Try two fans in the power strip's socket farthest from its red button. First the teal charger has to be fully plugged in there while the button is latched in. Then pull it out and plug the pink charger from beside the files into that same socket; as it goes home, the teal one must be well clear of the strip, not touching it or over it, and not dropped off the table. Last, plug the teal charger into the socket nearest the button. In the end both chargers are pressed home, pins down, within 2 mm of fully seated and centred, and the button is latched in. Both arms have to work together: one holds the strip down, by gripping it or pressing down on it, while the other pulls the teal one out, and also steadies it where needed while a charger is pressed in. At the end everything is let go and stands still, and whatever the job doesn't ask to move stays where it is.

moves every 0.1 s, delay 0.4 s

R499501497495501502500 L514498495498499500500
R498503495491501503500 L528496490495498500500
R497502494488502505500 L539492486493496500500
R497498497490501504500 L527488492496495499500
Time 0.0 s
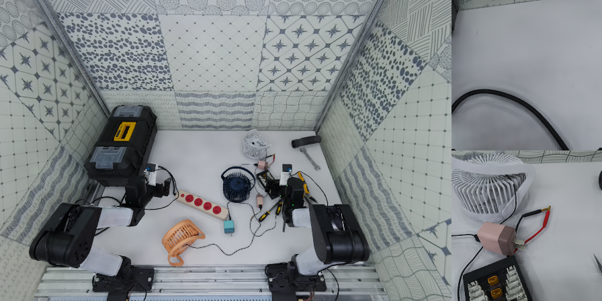C551 R559699376491542591600507507089 L428699375516545588598503481089

R496501495488501505500 L521486495496491499500
R494505492486501505500 L521490494494490500500
R494505490484502506500 L531489490493490500500
R494503492488501505500 L524488493496492500500
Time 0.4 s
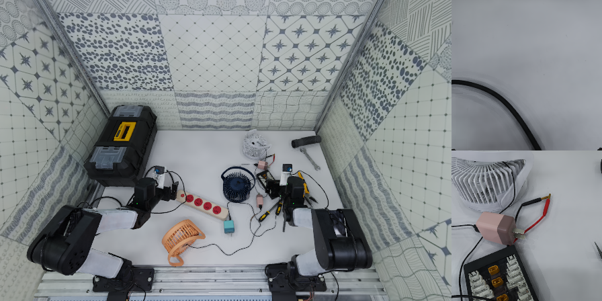C551 R559700374491549587599510504089 L441699370519551584597502477089

R494503491487501506500 L520489492496490500491
R493504489486501506500 L521491490494489500491
R491501489485501507500 L529489489494490500495
R492498492489501506500 L524491492495492500500
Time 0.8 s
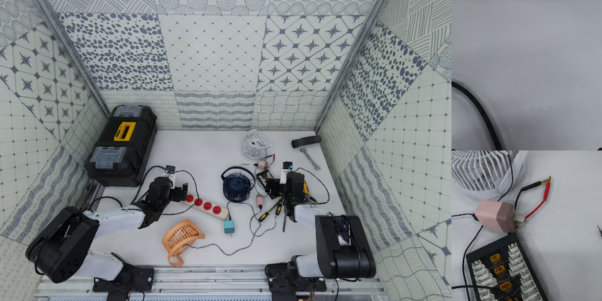C551 R559701372491560580599514501089 L452697367516556581598501480089

R491499490488501506495 L520498489493490502495
R491501488486501506495 L520502485492490503495
R490499488485500507500 L529499483492490502500
R491497491488500506500 L522498487494492502500
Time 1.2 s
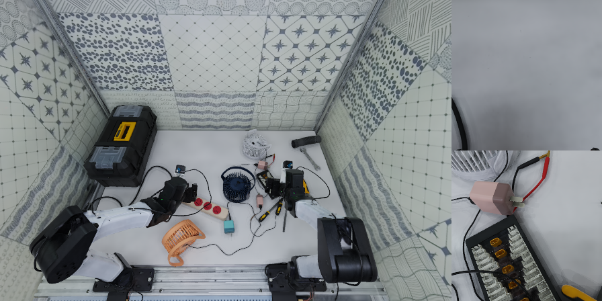C551 R558702370490569572598518496089 L463694364514560579599499483080

R491499488487500506495 L518499486494491502495
R491502485485501506495 L518500483493490503495
R490501484484501507500 L525500480493490503500
R491502487487500506500 L520499483495492502500
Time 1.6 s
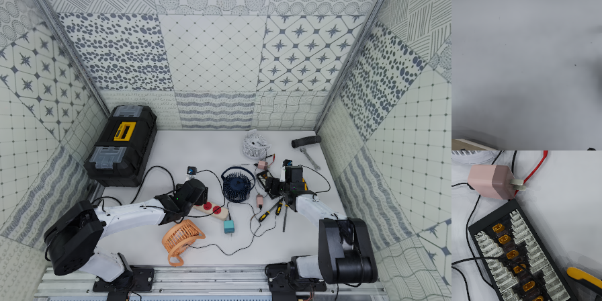C551 R557702368487577563597522492085 L473694359511566574599498487076

R490503486486500506500 L515501480494492503495
R489505483484500507500 L514503477494491504495
R489502483482501507500 L522502474493491504500
R490501486486501506500 L517501478495493503500
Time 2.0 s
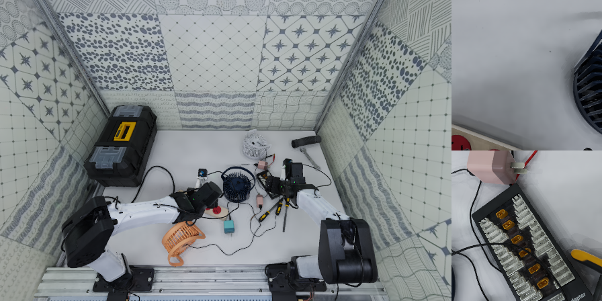C551 R555701365485582554596525488080 L484694353508571570600497492071

R490502484485501506491 L511503476495492504500
R489502481483501507491 L508505473494492504500
R488501480482501507495 L514506468493492504500
R490500484485500506500 L510505473495494504500
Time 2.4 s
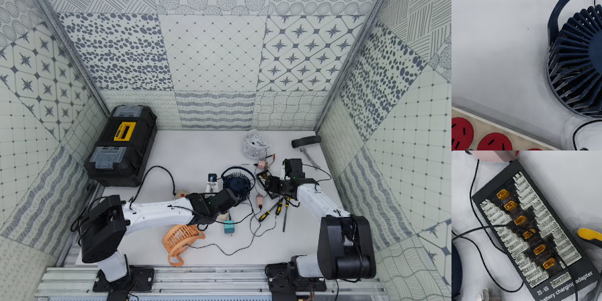C551 R554701362482588544595528483080 L493695346505576565600496496066

R490500481485500506495 L506507471495493504500
R489500479483500507495 L504509468494493504500
R488499477482501507500 L508510462492493504500
R490499481485501506500 L506508468494495503500
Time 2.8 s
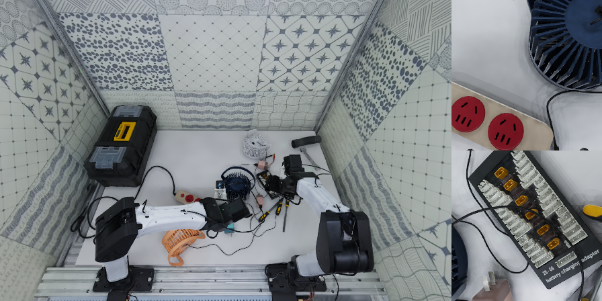C551 R552700359478592533593530478072 L499697337502580560600497500066

R490498478484501506495 L502509467494494503500
R489497477483501507495 L498510465494494504500
R488495475481501507500 L501512459493494504500
R489497478484501506500 L500510466494495504500
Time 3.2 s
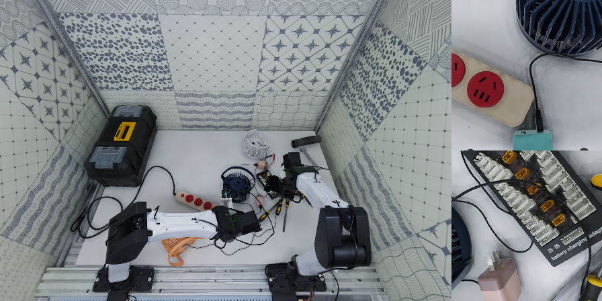C551 R551700355474594522591531474068 L504700327500583555600497504066

R487495472481502507494 L496506481496496504500
R485493466477502509494 L492501494498496504500
R482489459473502510490 L492499499500497504500
R480487454471502511493 L493499500500498504500
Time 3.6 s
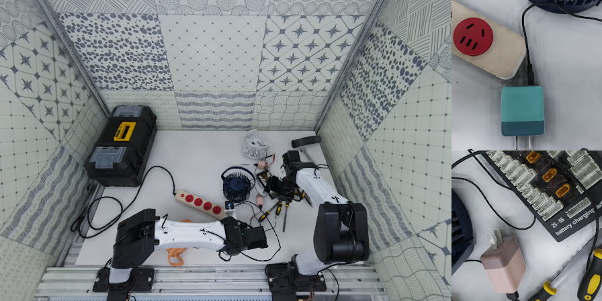C551 R549699351470595510590532469063 L507703316499587550600497508066

R479485448470503511495 L494499501500498504500
R479484448471503510500 L493499501500499504500
R482485454475502509500 L494499501500499504500
R484486460479502508500 L495500500500499504500
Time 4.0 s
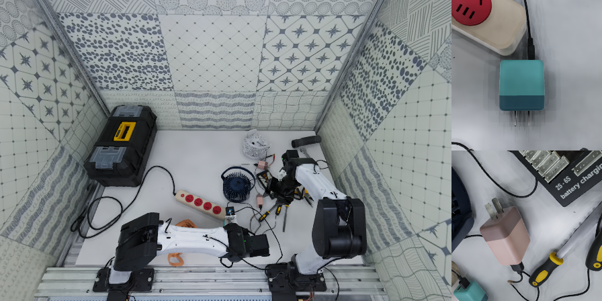C551 R546697344464593494587531461052 L506704314498587549599497510066

R486487465482502506500 L497500501
R488489467483502505500 L498500501
R489490469485501505500
R491490471486501504500
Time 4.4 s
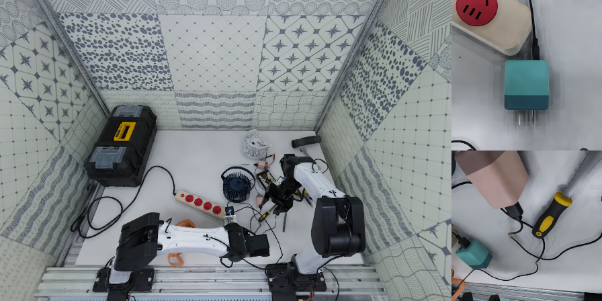C551 R541694333457587478584529454050 L505704314495587548599500511066

R492490473487501504500
R492490474488501504500
R492490474489501504500
R492490475489501504500
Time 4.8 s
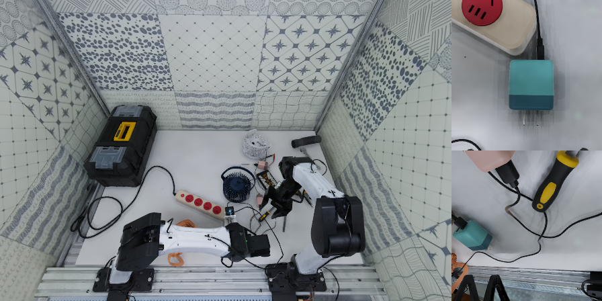C551 R539693328454584471582528450050 L505704313494587548599501511066

R493489478490501503500
R494490481491501503500
R495491483492501502500
R496491484493501502500
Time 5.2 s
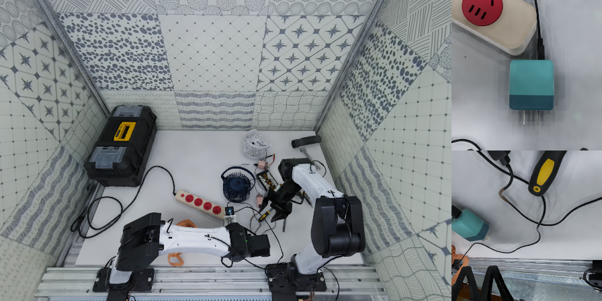C551 R538692325452581467581527449050 L505704313494587548599501511066

R496492484493500502500
R496492484493500502500
R496493486494500502500
R498494490495500501500
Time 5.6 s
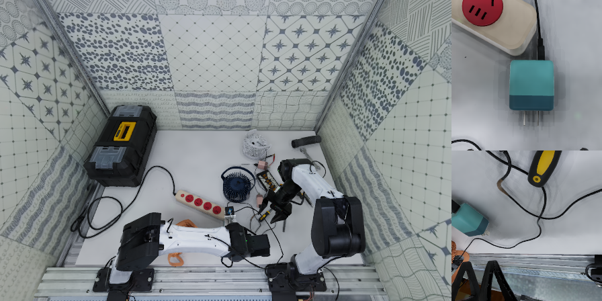C551 R538692325452581466581527448050 L505704314493587548599501511066

R499496494
R500498497
hold
hold
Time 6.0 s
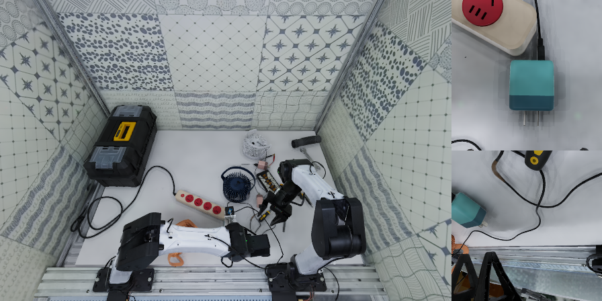C551 R537690321450578462581525447050 L505704314493587548599501511066

hold
hold
hold
hold
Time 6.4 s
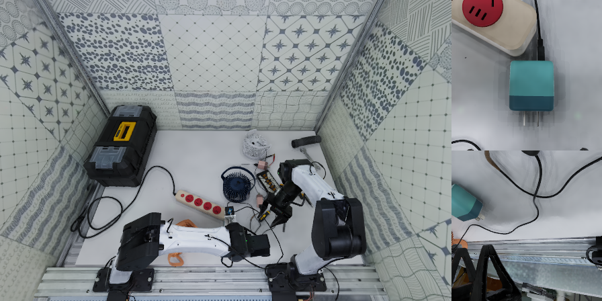C551 R537689320450577461581524446050 L505704314494587548599501511066

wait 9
L500508508500501500500
L501515514
L501517515500502500500
L503518513
L504518509500504500500
L503518507500504501500
L503515505500503501500
L503513504
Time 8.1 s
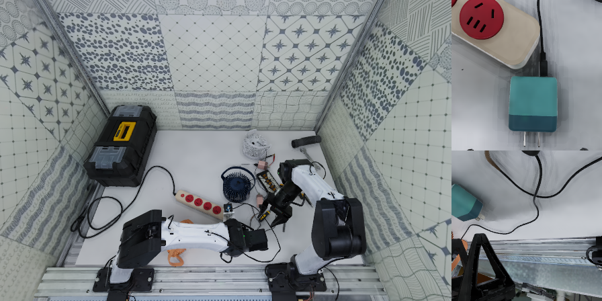C551 R537689320450577461581524446050 L504707318494587548599500513066

L502512504
L501513504
L500514504
L500514504
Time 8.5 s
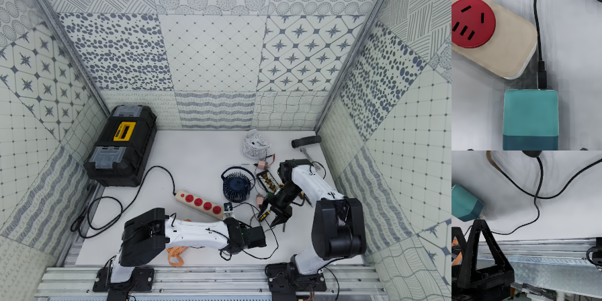C551 R537689320450577461581525446050 L505710320495587549599499511066

L500512502
L501508501
L501506500
L501506499
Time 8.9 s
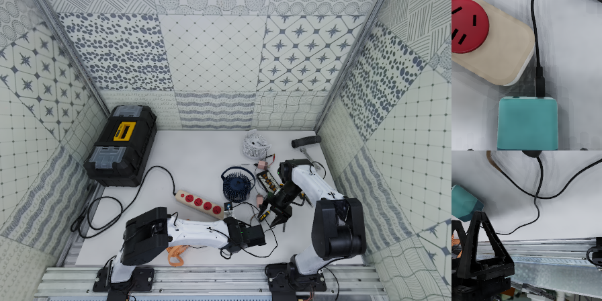C551 R537689320450577461581525446050 L505713322495587549599499511066

L500506499
L500506499
L500505499499501502460
L500503499500501501460
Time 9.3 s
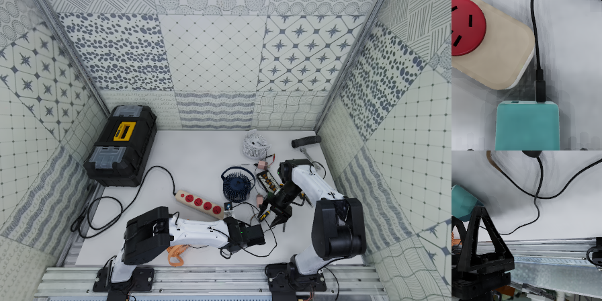C551 R537689320450577461581525446050 L505714322496587549599499511066

L500501500500501501460
L500500500500500500460
L500500499500500500460
L500501499500500500461
hold
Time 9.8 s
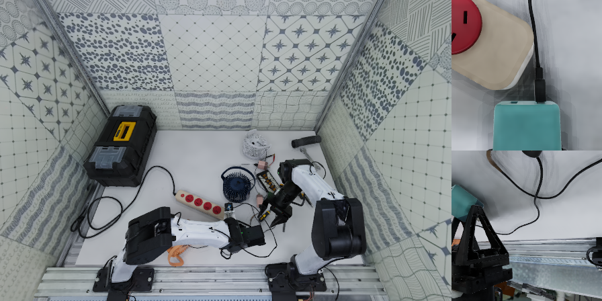C551 R537689320450577461581525446050 L505715322495587549600500510040

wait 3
L507492500500505500490
L514483501500511500490
L513476498503516500490
L512469496505518499490
R485501501499496497500 L505468491510519498490
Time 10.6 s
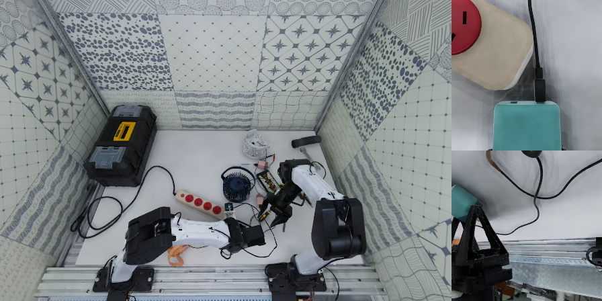C551 R537689320450577461581525446050 L505715322495587549600501509040

R471501502498492495500 L499466486515519496490
R471501503498493495500 L500470489514514495490
R473510501496496495500 L503473492516513494490
R476516497495498494500 L505475494519513493490
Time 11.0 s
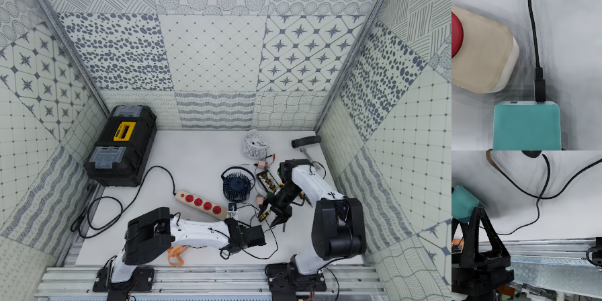C551 R536689320451578461581524447050 L505713321498586551600505494040

R483515498496500495500 L507476494522514494490
R490510499498500497500 L513473494523515493490
R498506503499503498500 L527471500524515491490
R501505502499502499500 L534470504524514491490
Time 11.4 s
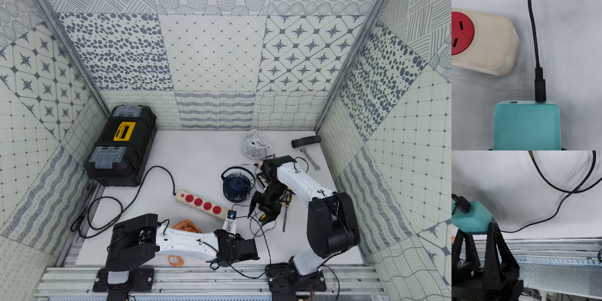C551 R525690320460580454588519456050 L501711315507577563597510477040

R501504502 L531471505518510491490
R502504501 L530475504515508492490
R501504500 L525482502511506494490
R501503500 L523487501510505496490
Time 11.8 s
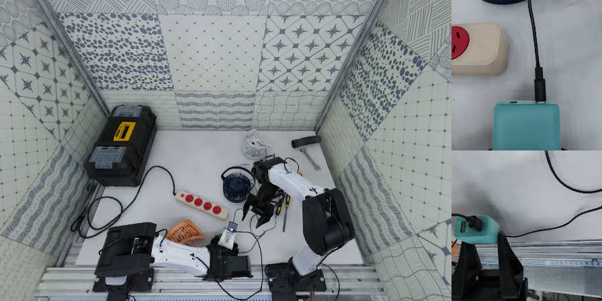C551 R523692319462580454588518457050 L504710313517566574592516465040

R502502500 L521489499508505496490
R502501499 L520488499507504496490
L520485499506504495490
L520485499506503494490
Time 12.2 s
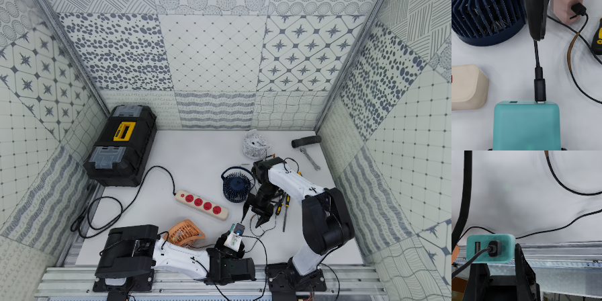C551 R523692320462580454588517456050 L510706314525556579590517460040

L520485498506503494490
L519485498505503494490
L516485498503502494490
L514485498502501494490
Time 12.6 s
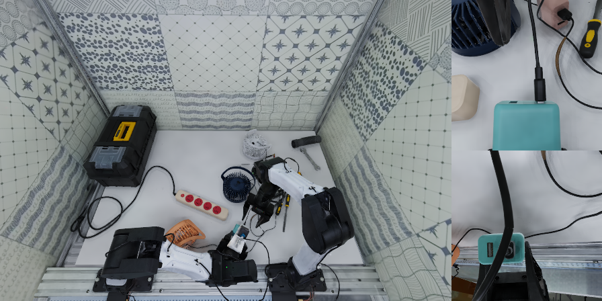C551 R523692320461580454588517456050 L513706315527552581588521457040

L513485498502500494490
L512485499502500494490
L512485498501500493490
L510487498501500494490
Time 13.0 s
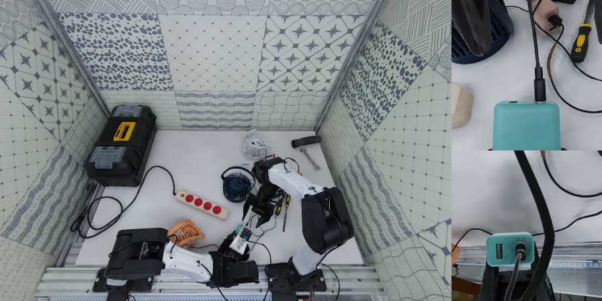C551 R523692320462580454588517456050 L515707314529550581587522456040

L507491499501500496490
L504493500500500497490
L502496501
L500497500
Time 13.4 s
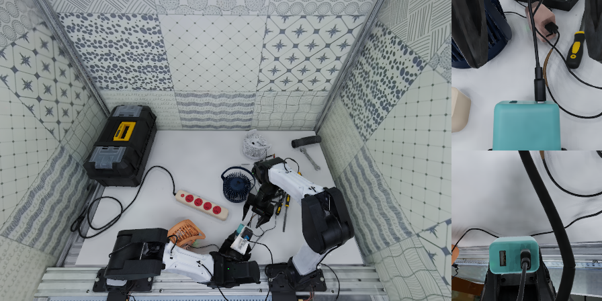C551 R523692320462580454588517456050 L517705314530549582587520456040

L500498500
L500498501
L500498500
L500498500
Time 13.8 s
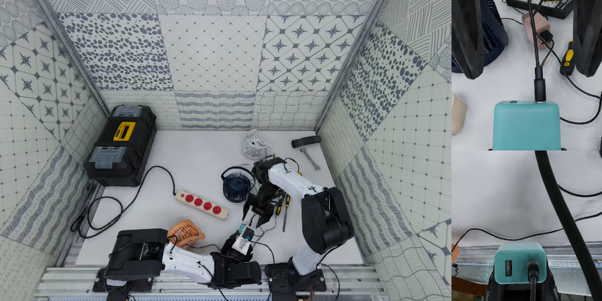C551 R523692320462580453588516456050 L518703314531547582588518456040

L500498500
L500498500
L500498500
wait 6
R497504501499501501500
R495508503499502503500
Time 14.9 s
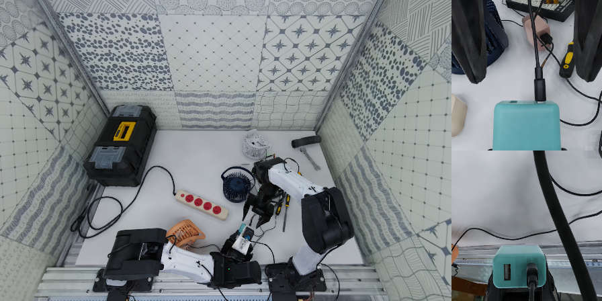C551 R523692320462580453588516456050 L518703314532547582588518456040

R493512501499502503500
R491514502500502503500
R489511502500502504500
R489509503501503504500
R489509502500503503500
R488509500500502503500
R488508499500502503500
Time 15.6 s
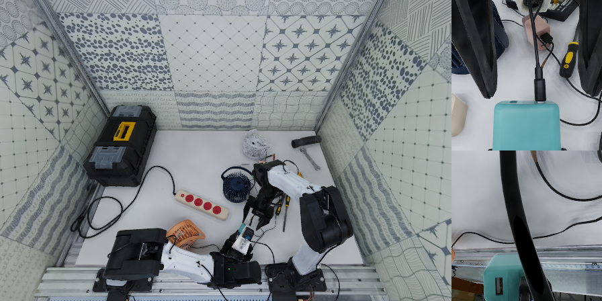C551 R523696319461579453588516455050 L518703314531547582588518456040

R488507499500502503500
R490505500
R492502502
R492501502
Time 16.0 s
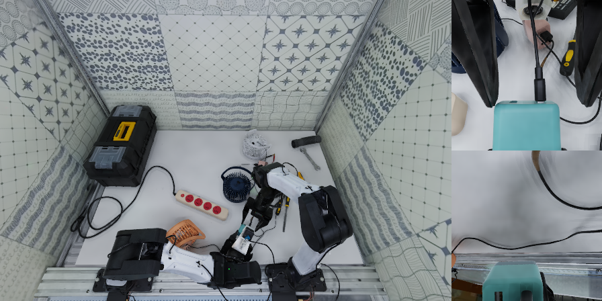C551 R522698318460579453587517454050 L518703314531548582588519455040

R492501501
R493501501
R494500501
R496500501500501501460
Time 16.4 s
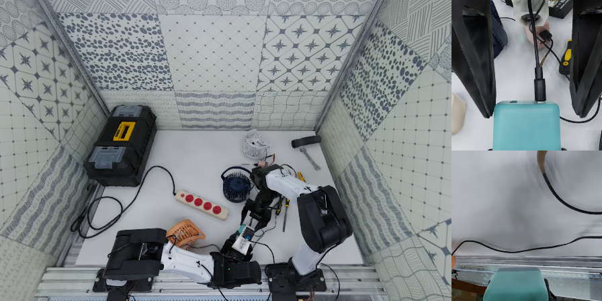C551 R522699318460579454587517454050 L518703314532548582588518455040

R498500500500500500460
R498500501500500500461
R498500501500500501461
R498500501500500501461
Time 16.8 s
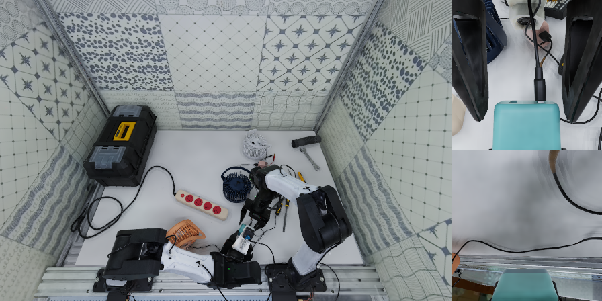C551 R520699318459578454586518453040 L518703314532548582588518456040

hold
hold
hold
hold
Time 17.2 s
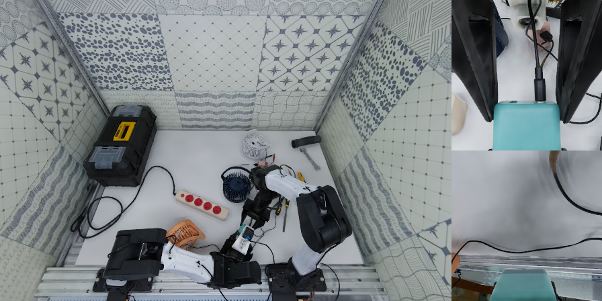C551 R520700318458578454586518453040 L518703314531548582588518456041

L501499501501500499524
L501499501501500499524
L501499500501500499521
R502499500 L498502500
R503499500 L496504500500501504500
R503499500 L496504500500501504500
R503499500 L496504500500500503500
R503499500 L496504499
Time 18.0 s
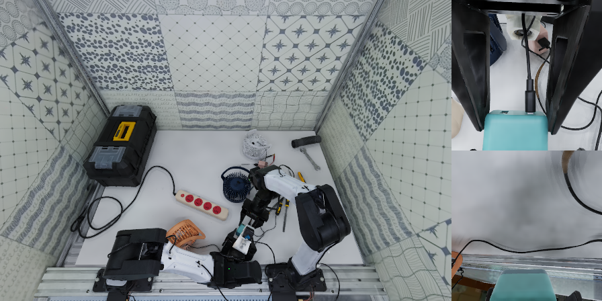C551 R519700318457577454586519453040 L519702314533546582589515456063

R503499500 L490495492498500503500
R503499500 L484486485496500503500
R503499500 L477479494491499504500
R502499500 L474477507486498504500
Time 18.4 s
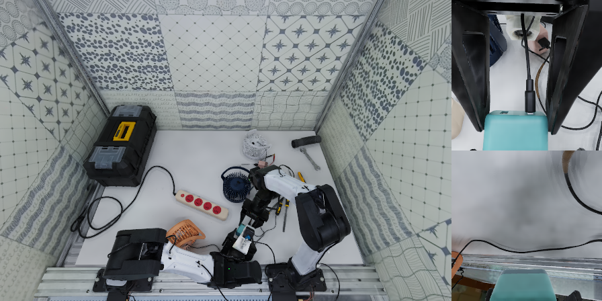C551 R519700318457577454586519453040 L519702314532546582588517456063

R502499500 L479488511487498504500
R508491505505500496490 L479497519486498505483
R514483510509500494490 L480502522484499507483
R518476514512500492490 L479501527481500507491
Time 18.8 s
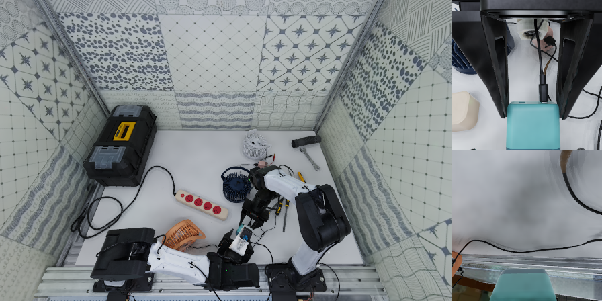C551 R519700318458578453586519453040 L513695312531551580588517455063

R515481511509501493490 L485498520485500505500
R513485509509501491490 L487497517485502503485
R512486508509501490490 L486498516484503503485
R512483511511501489490 L480498521481503504492
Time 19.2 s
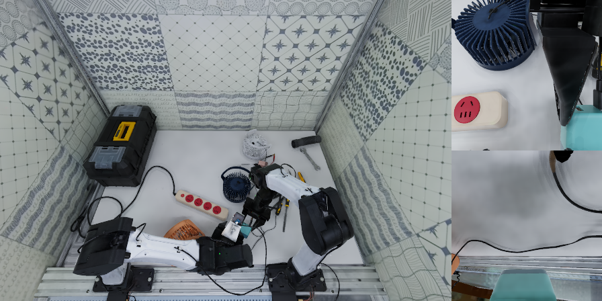C551 R522696320461583459587519455040 L505693322523562575589517458046

R508486511510501492490 L485497518485502503500
R503488509510501492490 L486497515485503502486
R500490508510501491490 L484500513484503503487
R497487510512501490490 L478501518481503503493
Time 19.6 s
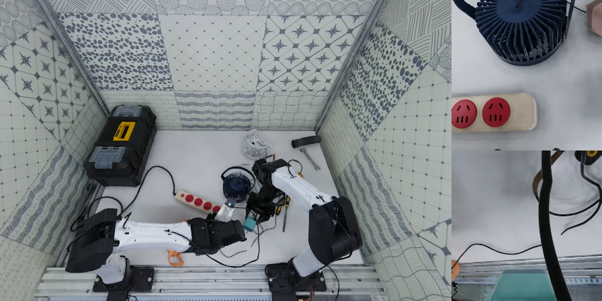C551 R526690323467589468588517456040 L497692331518573566590515459031

R497489511511502492490 L484499515485502501500
R494490511512502492490 L483500512485503500489
R491493511513503491490 L482502511484504501489
R486491513515502490490 L477502516482503501500
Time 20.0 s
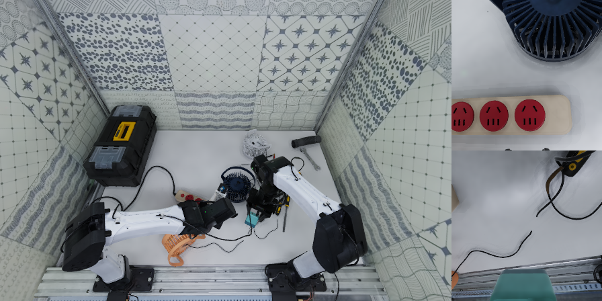C551 R526686325475594477590514458040 L489692338513582556590514459018

R488493514513503493490 L483500513486502500500
R485494517514504494490 L483504510485503500495
R481497518515504493490 L481511507483504501495
R474496519518503492490 L475513512481503501500
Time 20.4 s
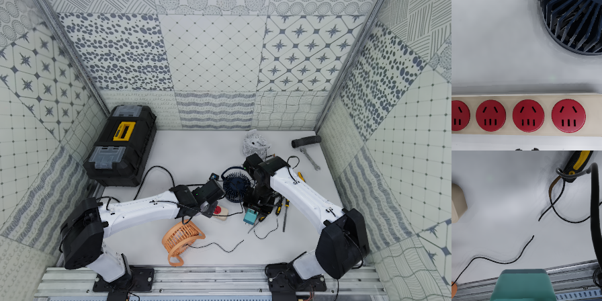C551 R524683325484598485591509460040 L479693345509589545591511460005

R478498519515503494490 L481512510485502501500
R476503522515505493490 L482516507484503501500
R472507525516505491490 L481518506483503501500
R465507525517504490490 L476519509481502501500
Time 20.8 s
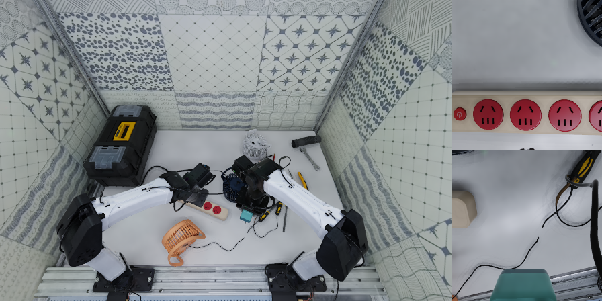C551 R519681326491599496592507462040 L470693351507594534592507461000

R460510529519504491490 L474523510482501501500
R462512533520505491490 L479524505484502500500
R465513533520505492490 L487524501486503499500
R469514530518504493490 L496517499489503498500
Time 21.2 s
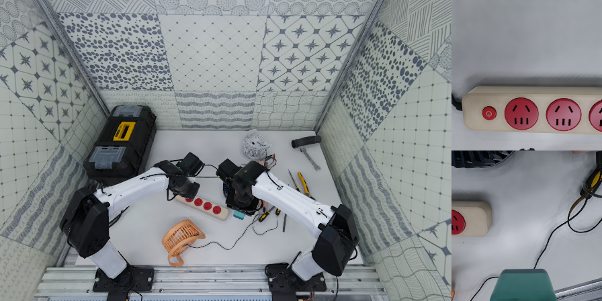C551 R511682329500600507593503463040 L460697356503598522592505462000

R475513526516504495490 L503510499493503497500
R479512523514503496490 L507505499495502496500
R482511520512503497490 L508504500496502496500
R485508517510502498490 L507503500496501497500
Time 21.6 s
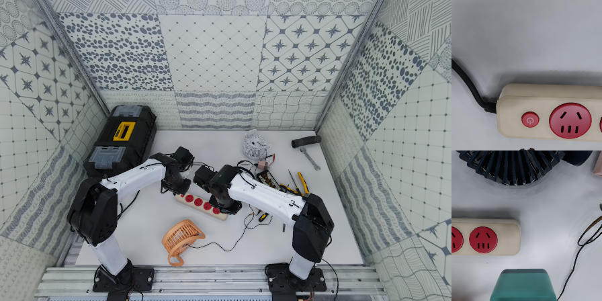C551 R500686335509598520592499462040 L452703358500599511592504462000

R487509514508502499490 L507503500496500497500
R488509511507501500490 L505504500497500498500
R488511509507501500490 L503504498
R488513508506501500490 L501503498
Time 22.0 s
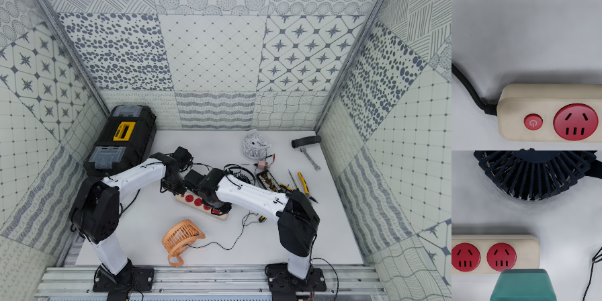C551 R496689338514595527592498460040 L453703358502600509592502460000

R489515507506501499490
R492515506505501498490
R494513506505501498490
R495511506504501498490
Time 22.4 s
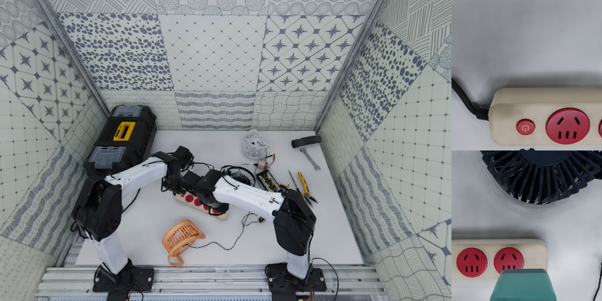C551 R495690339513595529592500460040 L454704358503600507591500460000

R496511506504501498490
R497511506504500498490
R497510506504500499490
R497508505503500499490
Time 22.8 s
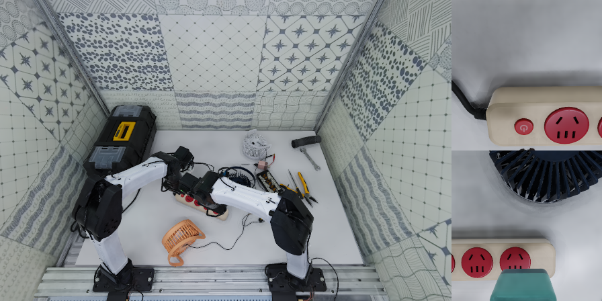C551 R493691339513594530591500459040 L454704358503600506591499460000

R498505503
R498502502
hold
hold
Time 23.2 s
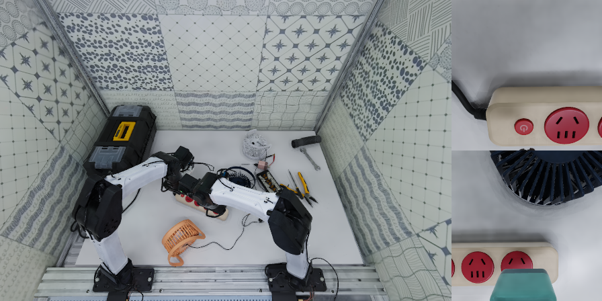C551 R493693340514594532591500459040 L454704358503600506591499460000

hold
hold
R498504498 L499505501
R496509496 L498510501500499500500
